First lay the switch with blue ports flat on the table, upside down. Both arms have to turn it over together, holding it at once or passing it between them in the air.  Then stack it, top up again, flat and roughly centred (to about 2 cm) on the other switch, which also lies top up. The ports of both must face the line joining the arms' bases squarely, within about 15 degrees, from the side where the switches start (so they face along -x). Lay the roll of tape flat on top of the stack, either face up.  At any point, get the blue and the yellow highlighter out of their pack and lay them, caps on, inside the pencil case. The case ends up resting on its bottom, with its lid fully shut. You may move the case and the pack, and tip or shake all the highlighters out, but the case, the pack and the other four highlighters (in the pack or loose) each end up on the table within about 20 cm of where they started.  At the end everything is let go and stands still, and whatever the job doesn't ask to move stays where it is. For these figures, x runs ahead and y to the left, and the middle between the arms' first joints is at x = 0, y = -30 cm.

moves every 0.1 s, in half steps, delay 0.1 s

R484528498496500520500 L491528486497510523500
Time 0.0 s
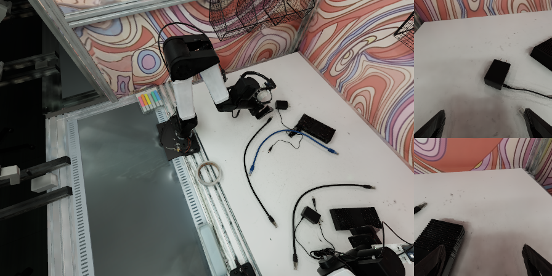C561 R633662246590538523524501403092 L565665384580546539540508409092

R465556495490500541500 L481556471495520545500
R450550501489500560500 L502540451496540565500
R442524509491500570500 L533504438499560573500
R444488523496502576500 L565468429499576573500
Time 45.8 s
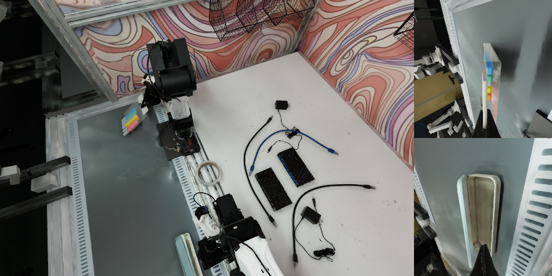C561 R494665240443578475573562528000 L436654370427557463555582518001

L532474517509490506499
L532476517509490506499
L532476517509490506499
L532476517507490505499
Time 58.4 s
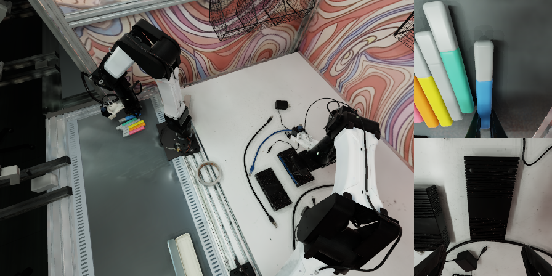C561 R585657305499600497593502537090 L422676374500600499454501589011

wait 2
L510488496500498496500
L521476491497498490500
L517454494499498493500
L512436496
L504436500502500501500
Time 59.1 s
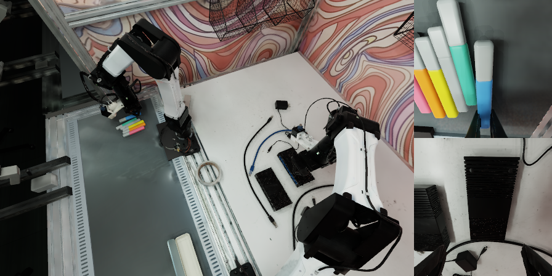C561 R585657305499600497593502537090 L423672374503600498454504589011

L502446501
L527464507501510498500
L551476512500520496500
L601474527498546495500
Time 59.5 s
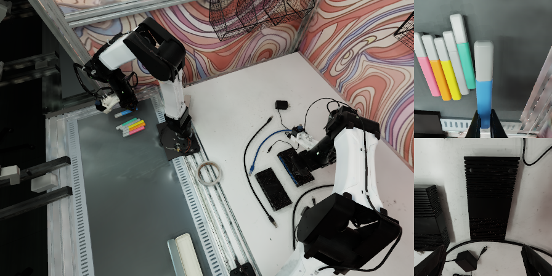C561 R585657305499600497593502537090 L423665375501600498456502590011

L643474536497568492500
L677476532495592491500
L683476522495602491500
L680482512496614494500
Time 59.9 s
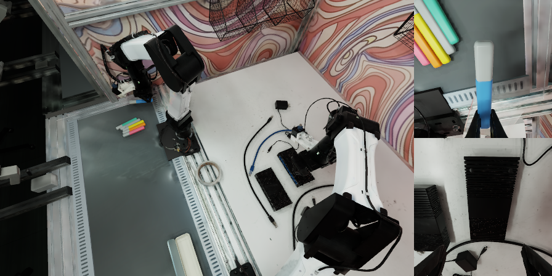C561 R585657305499600497593502537090 L445659384499600499501501600011

L675488505495622496500
L667496496495628496500
L659502490494632498500
L651508472494632498500
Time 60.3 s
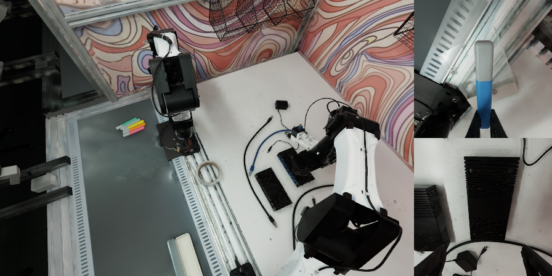C561 R585657305499600497593502537090 L474656388498600502568500573011

L644510458494632500500
L627508436496626500500
L615508423496622500500
L597508403496624500500
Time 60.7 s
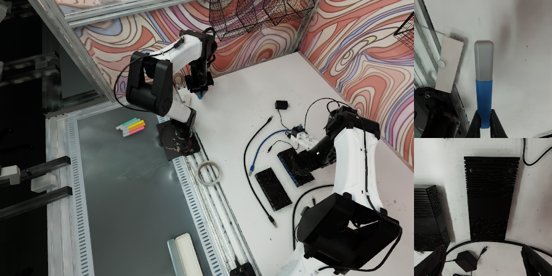C561 R585657305499600497593502537090 L498656381499600502600501507011

L587508386497628503500
L565508369497632503500
L548508360497632503500
L519508357499632504500
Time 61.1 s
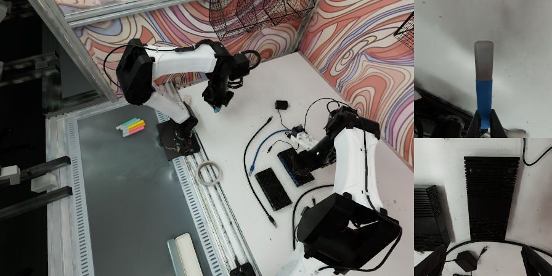C561 R585657305499600497593502537090 L513656361500600501577500436011

L498508353499632502500
L478508351500632500500
L467508351498630499500
L467508345499622497500
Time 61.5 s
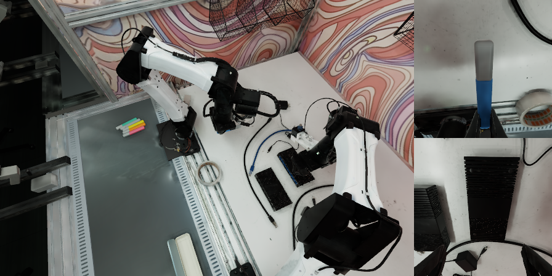C561 R585657305499600497593502537090 L511657336501600500509500400011

L475508337499614497500
L486504324495600496500
L493500318493586495500
L485500317493572497500
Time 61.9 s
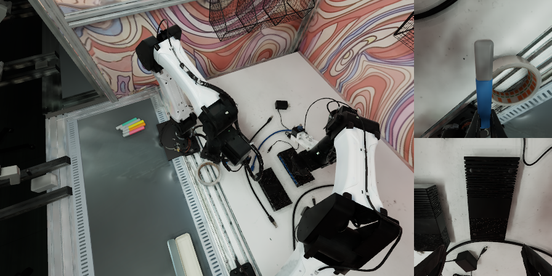C561 R585657305499600497593502537090 L506658309499600503450502413011

L474502322496564499500
L461504329498556499500
L449504335500550500500
L436504343500546500500
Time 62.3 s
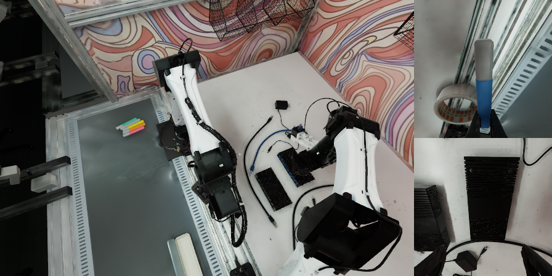C561 R585657305499600497593502537090 L501659280500600503424502435011

L428502351502544501500
L419502362504540501500
L418504370504536501500
L434504402502528501500
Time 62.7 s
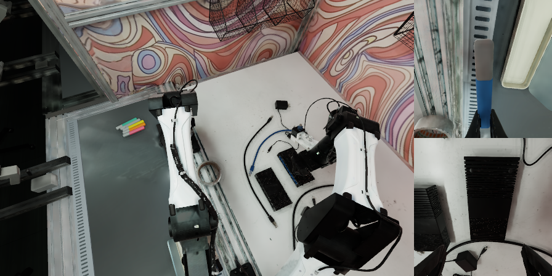C561 R585657305499600497593502537090 L489660252501600501411501454011

L448504430502520501500
L473502472504510501500
L486500492
L493502508
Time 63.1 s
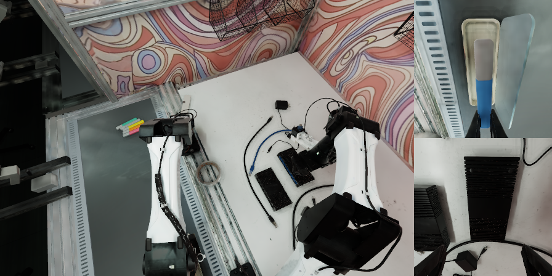C561 R585657305499600497593502537090 L484660243501600500408501462011

L494502509
L494502504
L495502502
L496502500
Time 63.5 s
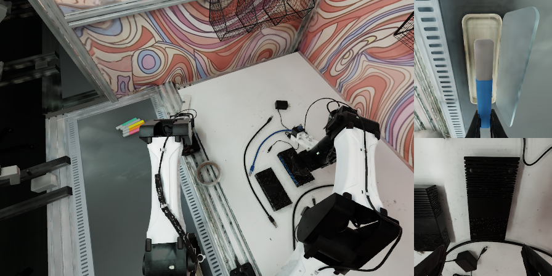C561 R585657305499600497593502537090 L484660244501600501408501462011

L496502499
L496502499
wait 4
L499520482494500500500
L500540468492500499500
L498564467492500499500
L499582476
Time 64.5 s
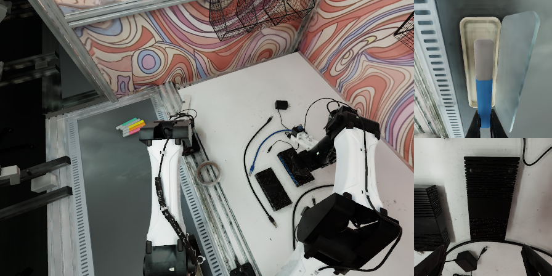C561 R585657305499600497593502537090 L483664241501600500407501462011

L499576493500500500500
L499562502502500501500
L500538504
L500522506502500501500
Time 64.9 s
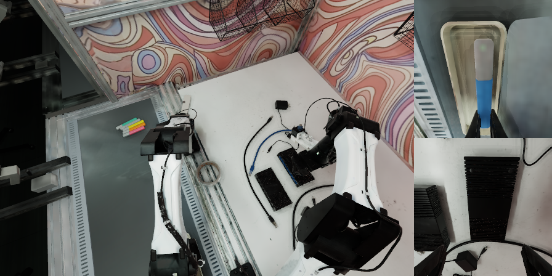C561 R585657305499600497593502537090 L483674241501600501407501462011

L500512504
L500508504
L500508504
L500508504
L500508506502500501508
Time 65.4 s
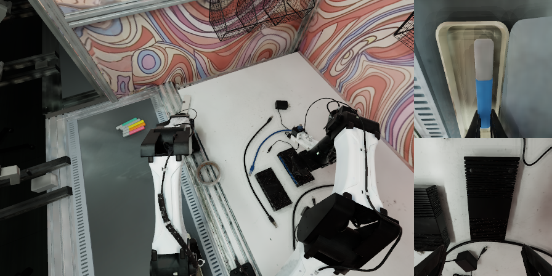C561 R585657305499600497593502537090 L483674241501600501407501462011

L501508509503500499508
L500498515506500500506
L501486520508500501500
L500460517506500500500
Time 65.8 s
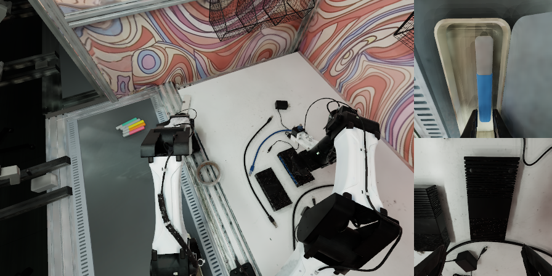C561 R585657305499600497593502537090 L483674242501600502407502463018

L500436511
L500428494496498500500
L501432486492498499500
L512450503490494498500
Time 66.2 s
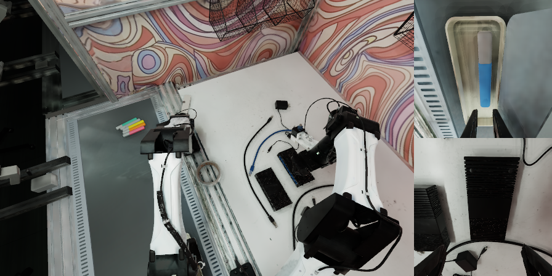C561 R585657305499600497593502537090 L483669241501600503407502463018

L525460519489490500500
L551464568490480498500
L574458601488472497500
L589452633488462497500
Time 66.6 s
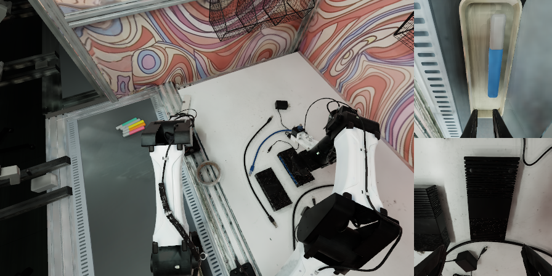C561 R585657305499600497593502537090 L487668252500600506409503458018

L590452641486458497500
L573462646488456497500
L562470647493456497500
L548476655494452498500
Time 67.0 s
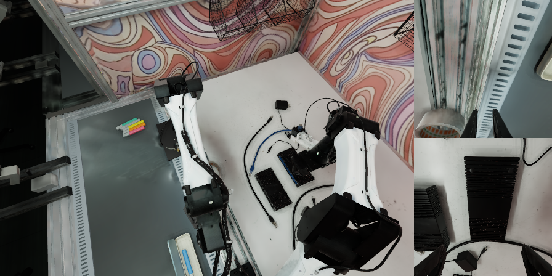C561 R585657305499600497593502537090 L500663278500600504420502439018

L540478665496446499500
L527480675498438499500
L515480678500432500500
L508484680502420501500
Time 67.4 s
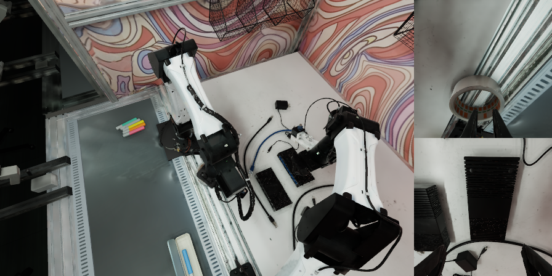C561 R585657305499600497593502537090 L507660306500600502443502418018

L504488678502408501500
L514492669502390501500
L521496663500378500500
L517498657501368503500
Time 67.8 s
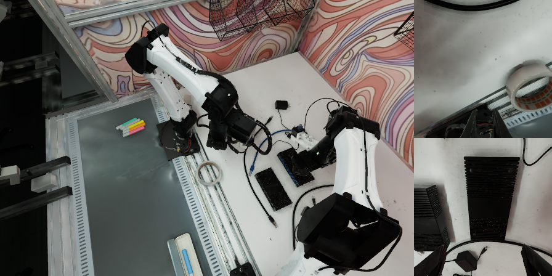C561 R585657305499600497593502537090 L512658334501600501498501400018

L507502654499366502500
L484502649499366502500
L464502645499366502500
L438502628500370500500
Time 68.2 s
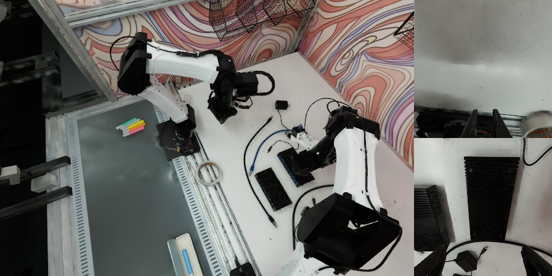C561 R585657305499600497593502537090 L512658362499600501569501427018

L424500614500374500500
L401502596500372500500
L384500585500368500500
L365500562498366499500
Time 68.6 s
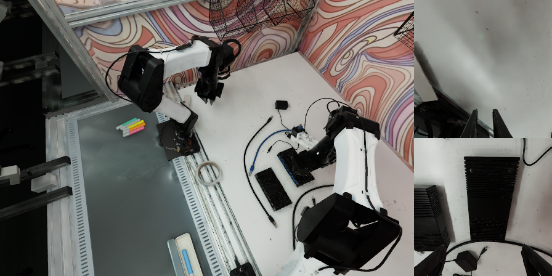C561 R585657305499600497593502537090 L497659381499600501600501493018

L356500543498364499500
L351500516500366500500
L351502494500366500500
L347502473502366501500
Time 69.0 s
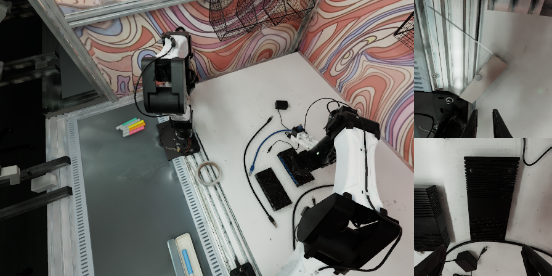C561 R585657305499600497593502537090 L471658387499600500576501565018

L345504462504366501500
L342506448506368502505
L339506440507374505505
L346502432506386507500
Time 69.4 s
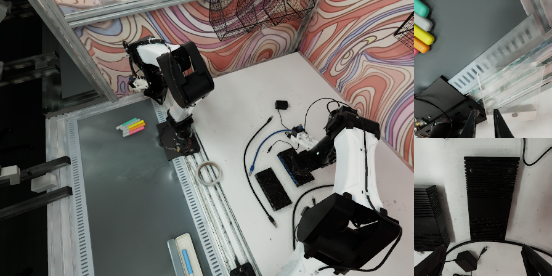C561 R585657305499600497593502537090 L447661376502600497510503599022

L352500428505398509500
L392498442503426508500
L425496455501448507500
L461492480501472507500
